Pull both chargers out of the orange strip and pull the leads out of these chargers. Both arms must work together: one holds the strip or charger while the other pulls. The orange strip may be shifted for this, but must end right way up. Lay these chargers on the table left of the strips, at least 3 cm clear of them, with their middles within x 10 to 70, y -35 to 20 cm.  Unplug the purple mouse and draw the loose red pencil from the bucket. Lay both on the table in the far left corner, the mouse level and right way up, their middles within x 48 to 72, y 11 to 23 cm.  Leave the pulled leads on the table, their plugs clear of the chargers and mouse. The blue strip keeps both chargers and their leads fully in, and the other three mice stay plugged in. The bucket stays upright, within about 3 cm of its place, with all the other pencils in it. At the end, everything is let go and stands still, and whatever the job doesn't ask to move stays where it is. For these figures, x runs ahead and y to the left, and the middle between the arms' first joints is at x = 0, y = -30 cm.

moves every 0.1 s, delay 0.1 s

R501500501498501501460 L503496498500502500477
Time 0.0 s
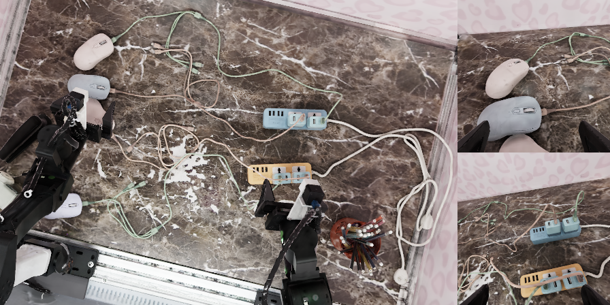C588 R531743247498560580597521486095 L413767303522546586596508472095

R503500501497502503460 L506493495500504500477
R506501503493505507474 L513483490500508500488
R510497505491508510494 L521473485501513500500
R511493507489510514500 L529467480501517500500
R511493506488510516500 L533467477500520501500
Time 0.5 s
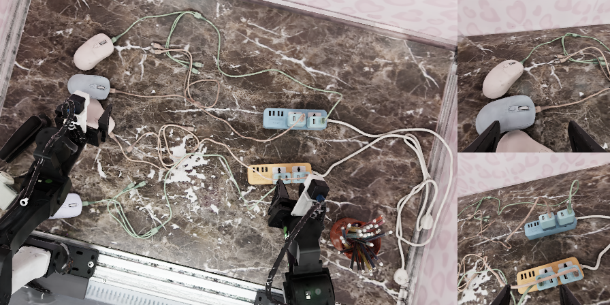C588 R535745248500567574594525477051 L417762299528546584593508465073

R508496503489508514500 L528475482499517501500
R507499501488508514500 L530480479498518501500
R507500501486509515500 L532484475497519502500
R507499502488508513500 L529486478498516501500
R507498502488508513500 L531485477500517501500
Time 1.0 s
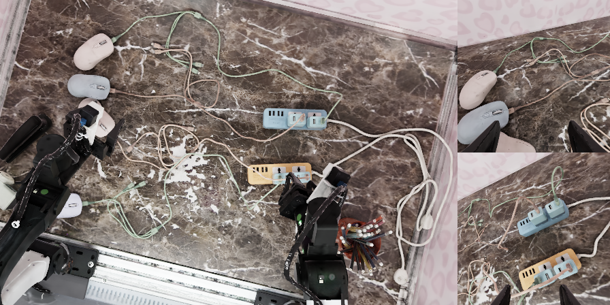C588 R540746250497578562585535461051 L429755291544548575584508446073

R507499501487509514500 L534488476500517500500
R506498501489508513500 L532489478500516500500
R507499502488509514500 L533487477501516500500
R507500500486509515500 L534485476502517499500
R506499501488508513500 L532485478502516499500
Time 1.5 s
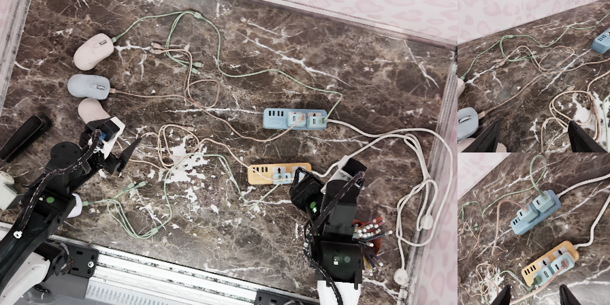C588 R544747252491586551575540446051 L442755282556552564572507431073

R506499500487508514500 L533484477502516498500
R505500499486509515500 L535484476502517499500
R506499500487508513500 L532484478503515498500
R506500500487509514500 L533484477503516498500
R505500498485509515500 L533485476502516498500
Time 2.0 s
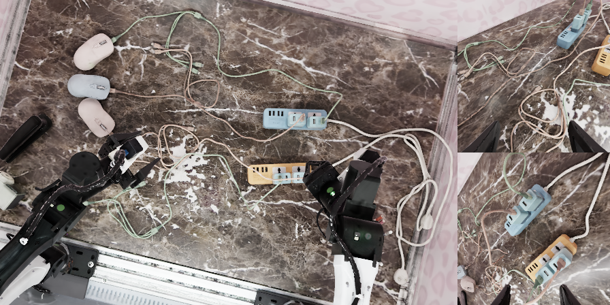C588 R549748253483590539562541433051 L454754272567553552558507419073

R505499498487508513500 L531485479502515498500
R505499498486509514500 L533486478501516498500
R505500496485509515500 L535489476500517499500
R504499497486508514500 L532491477500515500500
R505501497485509515500 L534492477500516499500
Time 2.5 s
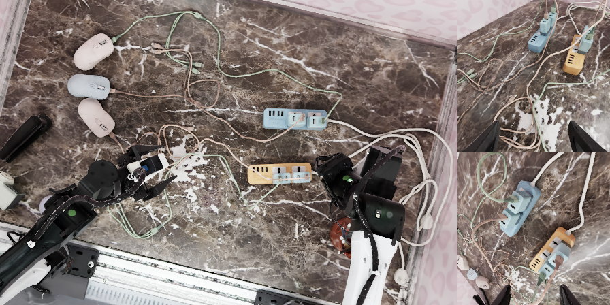C588 R553749255474592529549538422051 L466752263575553540543506410073

R504501496483510517500 L536494477501516499500
R503499496485508514500 L531495482500514499500
R503502495484509515500 L534499487501513498500
R502503493482509517500 L538501492501513497500
R500502493485508515500 L534500495502511497500
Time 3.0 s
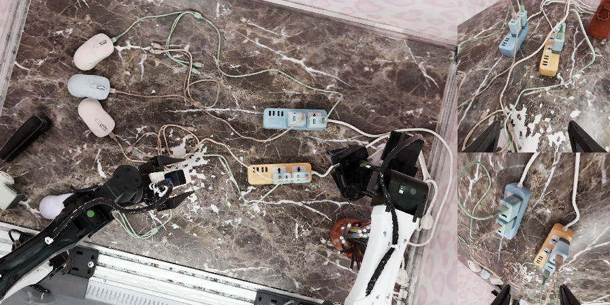C588 R558750257462591518533531411051 L480756255579556525527504404073

R499509492484509515500 L536501499503510496500
R495513488483509516500 L538501504504509494500
R495512490484508515500 L539502506504509494500
R495519490483509515500 L540506506503509494500
R494521489484509515500 L540504506503509493500
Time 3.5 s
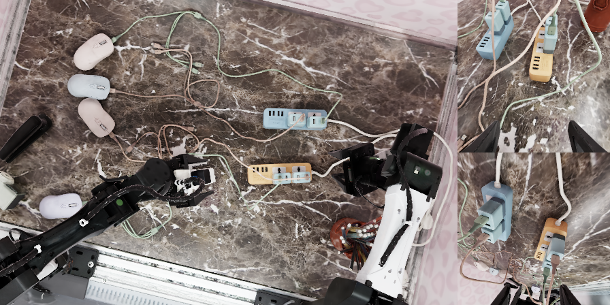C588 R559757256451587508521520404051 L491765255579558517518503402073

R493521489484508515500 L540502506503509493500
R492515489487506512500 L530496503503508493500
R492515487487506511500 L526494502503507494500
R491513487488505511500 L524494501503507494500
R492513488488505511500 L525498501503507495500
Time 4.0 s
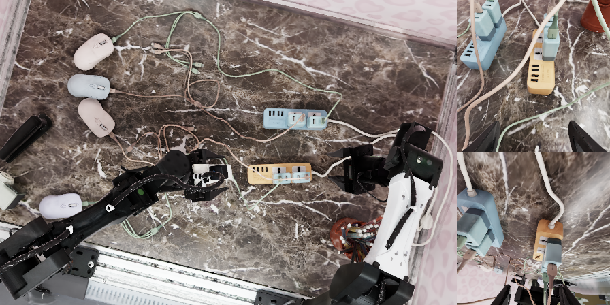C588 R559764254443582503513513402051 L500769257582557513513504401073

R493514489488505510500 L522500500502506495500
R492512488488504509500 L519499500502505496500
R492508489490504508500 L517495500502505495500
R493507489490504508500 L517494500502505495500
R493508489490504508500 L516495500502505495500
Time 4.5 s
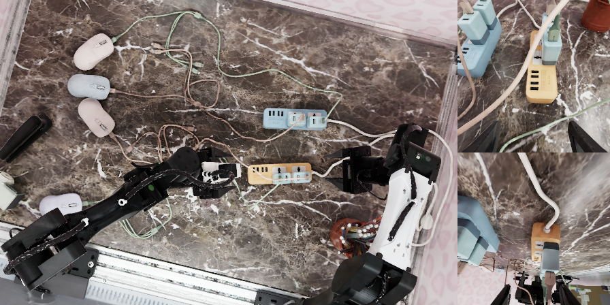C588 R558768253439579500509508401051 L504771257582556510510504401073

R494509490490504508500 L517497500502505496500
R493508489490503508500 L516497499502505496500
R493506490491503507500 L514494499502505496500
R494503490492502506500 L511493498502504496500
R494502491493502506500 L510492498502504496500
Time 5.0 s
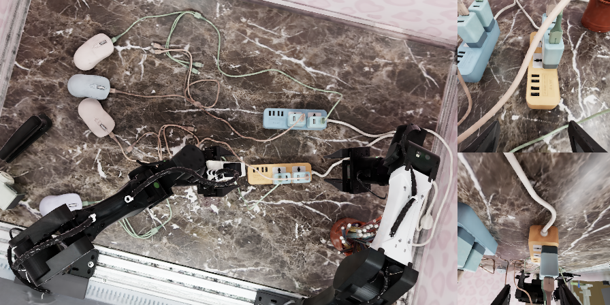C588 R558770253437578499507505400051 L507773258582556509508504400073

R494501491493502506500 L509493498501503496500
R494501491493502506500 L509493498501503496500
R494501491493502506500 L508494499501503497500
R494501491493502505500 L505495499501502498500
R495500493495501503500 L502498500
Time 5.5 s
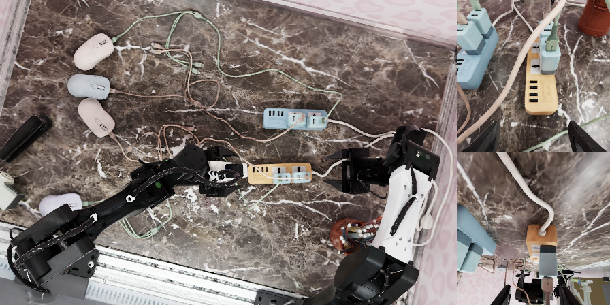C588 R557771252434575497506502400051 L509771257584554508506505400073

R497499495497501502500
R498499498
hold
hold
hold
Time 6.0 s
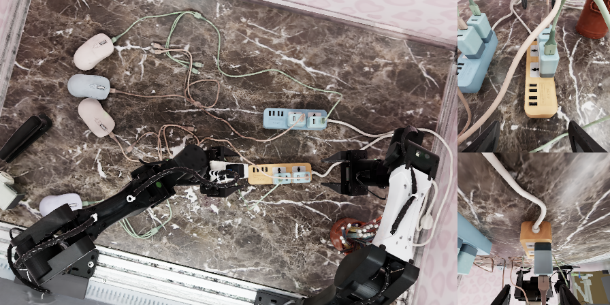C588 R556770250433574496505499400051 L509770257584553507505505400073

hold
R499503499 L502503499
R497505498 L505505498
R492511497500499500500 L511510497
R489514498 L517512497
R487517500503499499500 L522514498
R485516502504498498500 L523513500501497499500
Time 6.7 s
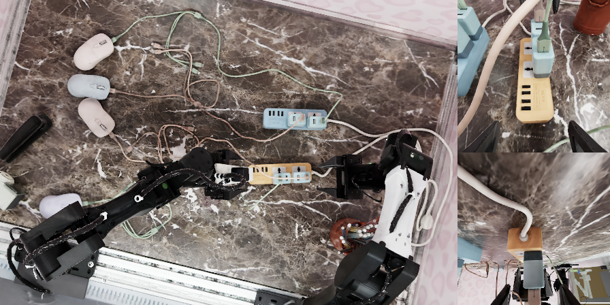C588 R553777246430571491504492400051 L514776254584554505502505400073

R488510507506498497500 L519509503501496499500
R491506509507499497500 L516506505501495499500
R494503510507500497500 L514504507501495499500
R494501509507500497500 L514503507500496499500
R495499509507499497500 L512504506500496499500
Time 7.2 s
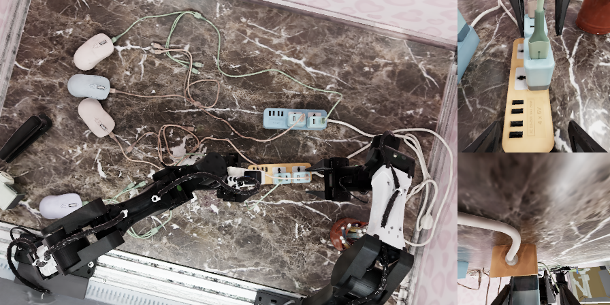C588 R549783245430571490505491401051 L520780253584553505503505400073

R495498509507499497500 L509504505500496500500
R497495509507499497500 L506503504500496500500
R497496508507500497500 L506503504500497500500
R496497508506499497500 L507503505500497500500
R496499508506499496500 L508504505500497500500
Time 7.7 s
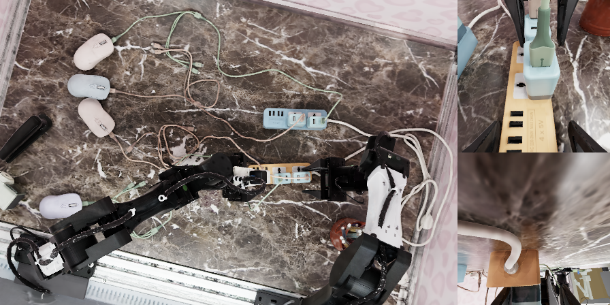C588 R547784245430571491505492400051 L523781254585553506504505400073

R497498508505498496500 L506503504500497500500
R499498507505498496500 L504502504500497500500
R500498506505498496500 L502500504500497500500
R501498506505498496500 L502500504500497500500
R501498506505498496500 L501500504500497501500
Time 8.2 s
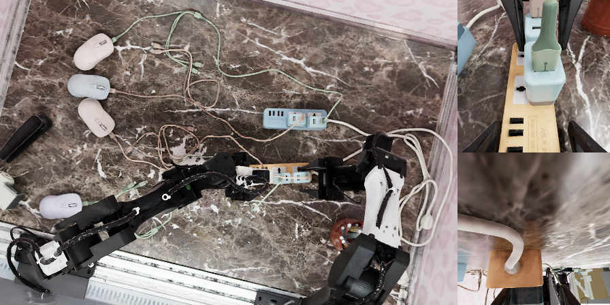C588 R546784246429570492504493400051 L524782254585553506504505400073

R501498506505498496500 L501500504500497501500
R501498505504499496500 L501500503
R502498504503499497500 L500502501
R502498502 L499502500
R502498500 L499502500
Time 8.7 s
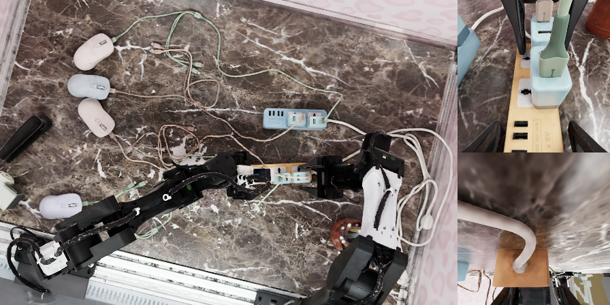C588 R546784247432573494506497400051 L525781255585553508506506400073

R501497500 L499502500
R500497500 L499502499
R500498500 L499502499
L499502499
L499502500
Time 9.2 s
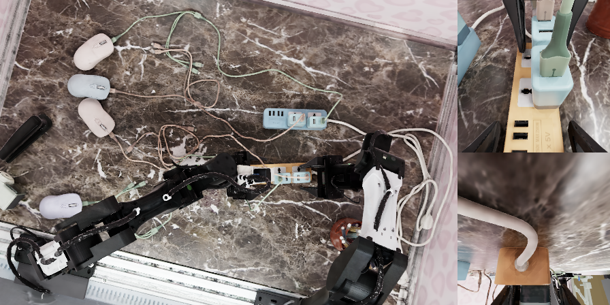C588 R546784247432573494506497400051 L525782255584553509507506400073

hold
hold
R500499500500500500460 L500500500500500500460
R500499500500500500460 L500500500500500500460
R500499500500500500469 L500499500500500499460
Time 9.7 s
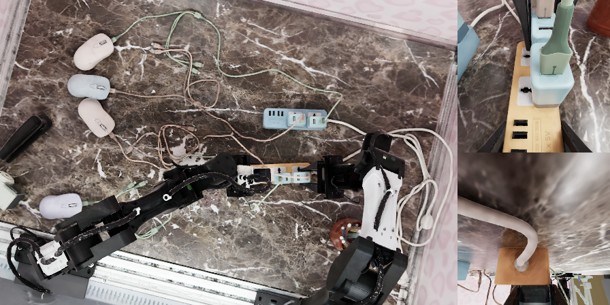C588 R546784247432573494506497400029 L525782255584554508506506400052

R500499500500500500475 L500499500500500499460
R500499500500500500475 L500500500500500500460
R500499500500500500475 L499500500500500500460
R500495500
R500491500 L500501500
R500483500
R500474500 L500502500
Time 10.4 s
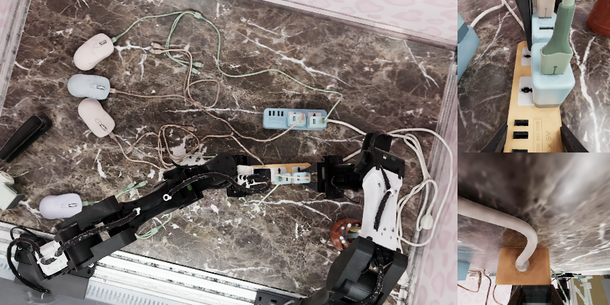C588 R546783247433574493506497400026 L525782255584553508506506400050

R499463500 L499503500
R496454499501501502490 L497505499
R493447498502503503490 L495510498498500504490
R489445497502504504490 L491515497497500506490
R485446496501504506490 L488521496496500508490
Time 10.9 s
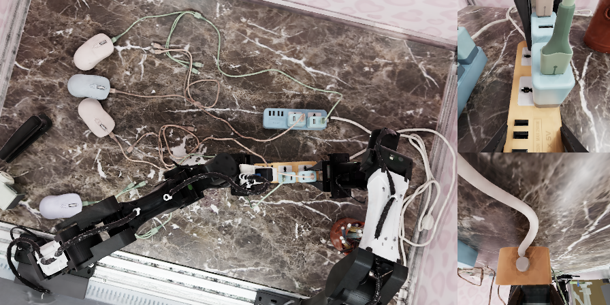C588 R549774248439579495507498400026 L528775256589544509506509401050

R482448497501504508490 L486526494495499510490
R480451497501504509490 L484531494495499512490
R482461498502503508490 L485530495495499511490
R489477499501503505490
R492489500499502504490
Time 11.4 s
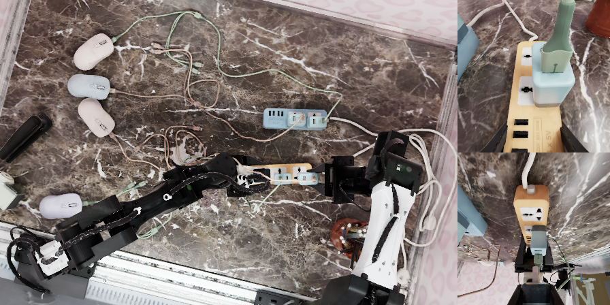C588 R546759247436577499504502400026 L525782255585553508506505400050

R494492502499502503490
R494490504501502502490
R495488504502502502490
R495487504502501502490
R495488504502501502490
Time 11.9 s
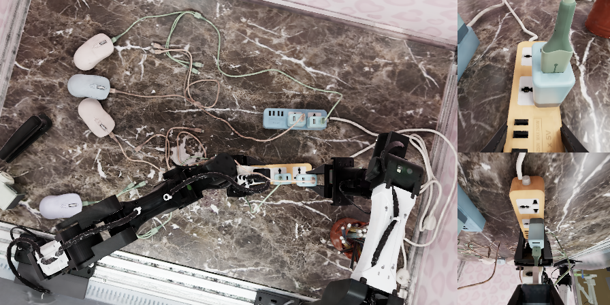C588 R545757246435576499502500400026 L525782255585553508506505400050

R495491504
R495495503
R496496504
R496496504
R496496504
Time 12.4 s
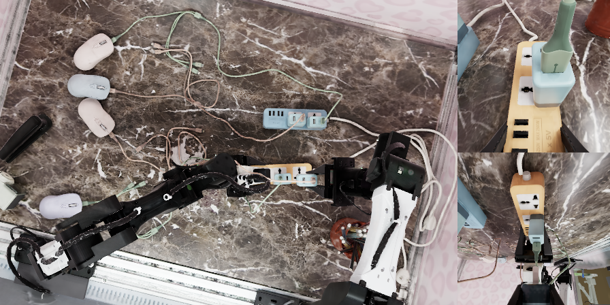C588 R544756246435576499502500400026 L525782255585553508506505400050

R497497504
R498498503
R500499503
hold
hold
